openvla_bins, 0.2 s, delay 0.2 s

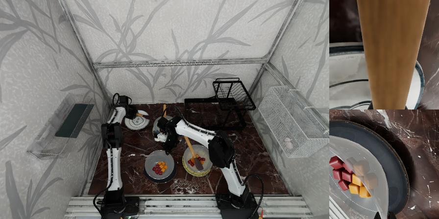R 19 260 857, -19 82 54, 60 -34 72, 6. L -223 36 1151, 34 17 93, 28 -96 7, 17. Camera 904, -4 -66 -75

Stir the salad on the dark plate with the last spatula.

128 128 128 128 128 128 5 130 138 81 145 98 161 0
